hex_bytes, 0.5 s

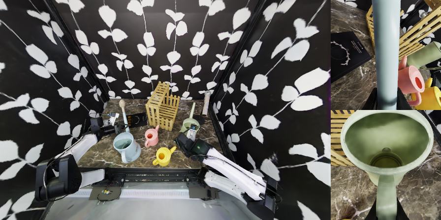R 160 623 268, 19 72 67, 96 2 -29, 18. L -284 641 377, 78 36 52, 61 -63 -48, 24. Camera 799, 1 77 64, 100 -1 0

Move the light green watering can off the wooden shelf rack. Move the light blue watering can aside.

7A680C82B7F27C07E0FFF8C064480093A90F76EFFF
